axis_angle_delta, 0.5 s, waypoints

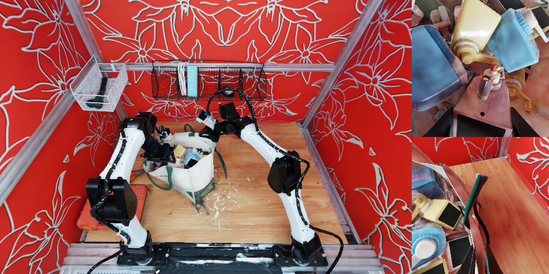R 475 86 199, 21 80 -57, 96 -27 -1, 10. L 317 231 203, 7 -36 -93, -25 -91 34, 62. Camera -135 67 880, 65 0 -76, 0 -100 0

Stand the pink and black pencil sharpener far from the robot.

right position: -0.3 -0.4 -0.2; rotation: -0.55 0.55 0.63 1.3; gripper: 0.0
left position: 0.9 0.2 0.8; rotation: 0.03 0.81 0.58 0.6; gripper: 2.1
